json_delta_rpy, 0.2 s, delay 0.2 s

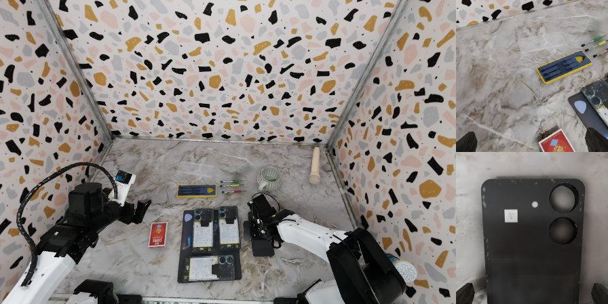R 245 -184 19, 33 2 -95, 6 -100 0, 100. L 271 243 199, 78 -29 -56, -36 -93 0, 94. Camera -99 -40 831, 68 -1 -74, 1 -100 3

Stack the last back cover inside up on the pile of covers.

{"right": {"position": {"x": 0.2, "y": 1.2, "z": 41.4}, "rotation": {"roll": 0.1, "pitch": -0.1, "yaw": 0.0}}, "left": {"position": {"x": 0.1, "y": -0.3, "z": 1.2}, "grip": 0.89}}
